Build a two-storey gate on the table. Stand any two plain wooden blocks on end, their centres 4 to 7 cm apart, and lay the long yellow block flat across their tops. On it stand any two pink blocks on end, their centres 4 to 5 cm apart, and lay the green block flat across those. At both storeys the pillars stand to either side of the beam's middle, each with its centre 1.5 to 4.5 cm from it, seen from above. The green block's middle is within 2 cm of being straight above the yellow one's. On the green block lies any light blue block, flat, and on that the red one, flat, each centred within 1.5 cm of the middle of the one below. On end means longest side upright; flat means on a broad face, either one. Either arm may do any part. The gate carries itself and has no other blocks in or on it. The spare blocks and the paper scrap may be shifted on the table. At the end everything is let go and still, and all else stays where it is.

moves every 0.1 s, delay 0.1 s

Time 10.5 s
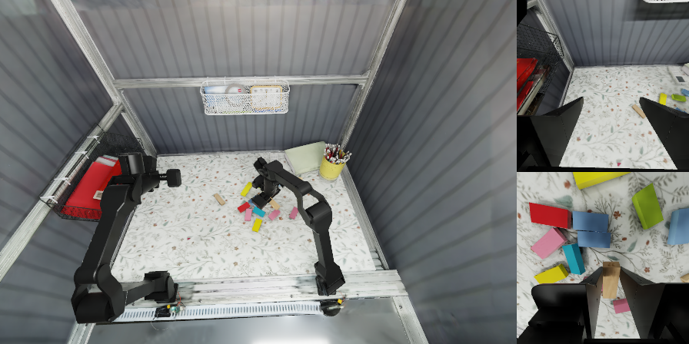C551 R507707375493599512568496573021 L403646370496561579600502504086

R490488491514501514500
R490488491514500515500
R491488491514500515500
R492488491514500515500
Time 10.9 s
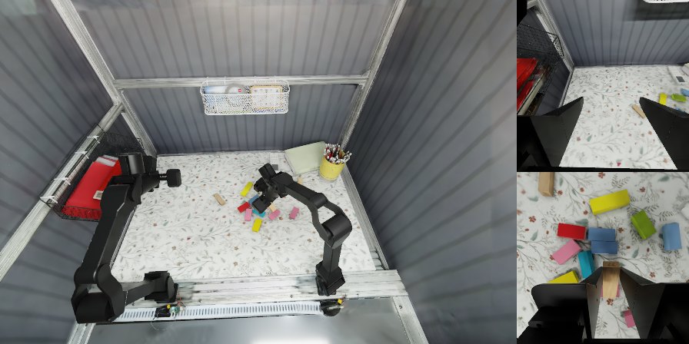C551 R503703372473591531570496571021 L403646370496561579600502504086

R491488490514499515500
R490488490514499515500
R490487491514498515500
R490487490513498515500
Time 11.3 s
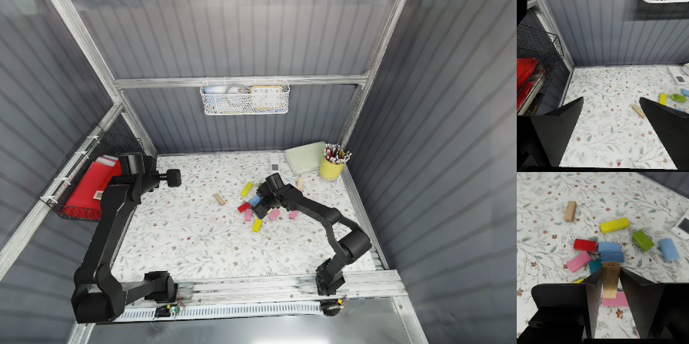C551 R500699368457579545570498571021 L403646370496561579600502504086

R491487490513497515500
R491488490513497515500
R491488489513496515500
R491487489513496515500
